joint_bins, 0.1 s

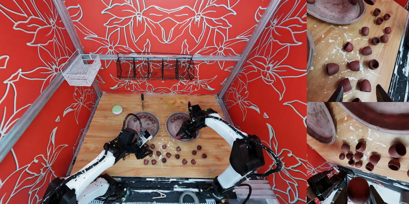R joints 18 97 75 -64 -41 44, 266 -104 136, -16 64 -75, -47 -72 -51, 28. L joints -29 61 32 -21 34 10, 189 85 117, 19 -76 -63, -83 -47 31, 47. Camera -92 60 861, 66 0 -75, 1 -100 1

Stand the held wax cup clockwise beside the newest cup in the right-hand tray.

124 130 130 128 135 129 62 130 125 127 123 123 132 122
